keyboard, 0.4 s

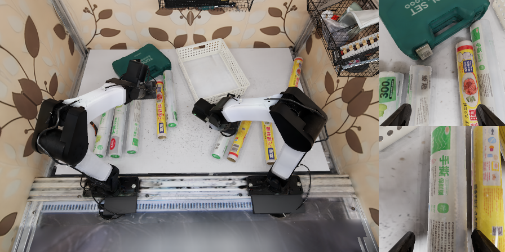R 160 794 447, 34 84 42, 90 -17 -39, 67. L -191 717 564, 0 78 62, 100 -3 4, 77. Camera 839, 0 88 48, 100 0 0

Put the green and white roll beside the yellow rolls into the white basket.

R> d2 f5 s2 x21 L> d90 r4 w31 k7 e1 x12
